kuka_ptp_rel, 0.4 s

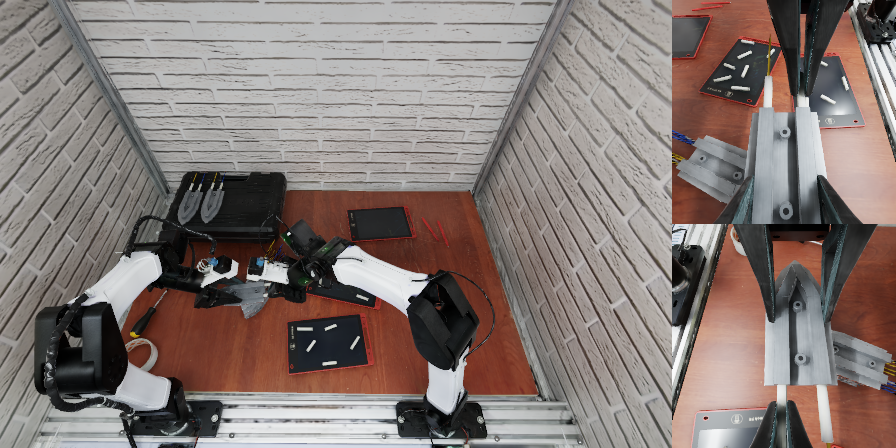R joints 48 105 83 -35 -30 -37, 248 93 165, -6 69 -72, 100 7 -2, 5. L joints 5 86 57 -61 54 89, 256 185 154, 6 -81 -58, -100 -7 1, 42. Camera -134 -58 910, 63 0 -78, 0 -100 1

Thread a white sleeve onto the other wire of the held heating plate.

R: PTP_REL {A1 -0.04, A2 -0.18, A3 -0.29, A4 0.29, A5 0.01, A6 0.16}
R: GRIP(17.2)
L: PTP_REL {A1 0.27, A2 -0.11, A3 -0.06, A4 0.19, A5 -0.18, A6 -0.05}
L: GRIP(0.0)
